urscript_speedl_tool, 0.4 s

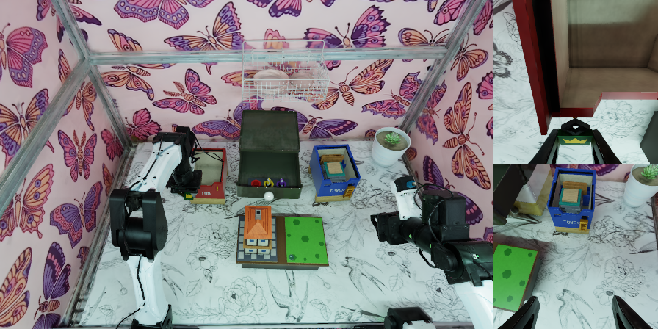R 347 650 359, -11 70 71, 99 0 15, 71. L -198 781 522, 0 100 2, 100 0 -3, 29. Camera 906, -1 77 64, 100 1 0

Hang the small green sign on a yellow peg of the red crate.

speedl(in_tool([0.000, 0.000, 0.000, 0.00, 0.00, 0.00]), a=5) # right
rq_move(62) # right
speedl(in_tool([-0.001, 0.000, 0.005, -0.01, -0.01, 0.00]), a=5) # left
rq_move(186) # left
